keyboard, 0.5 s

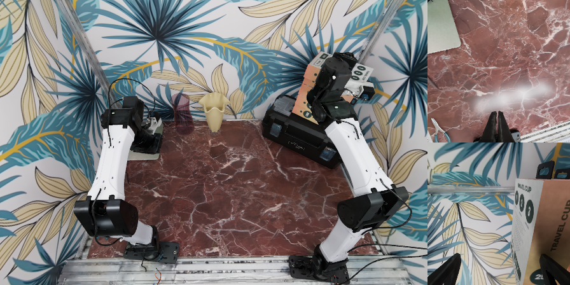R 410 388 599, 65 0 76, -1 100 0, 89. L -212 624 447, 19 95 26, 97 -14 -19, 1. Camera 883, 0 79 61, 100 0 0

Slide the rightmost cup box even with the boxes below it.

R> d8 r1 w11
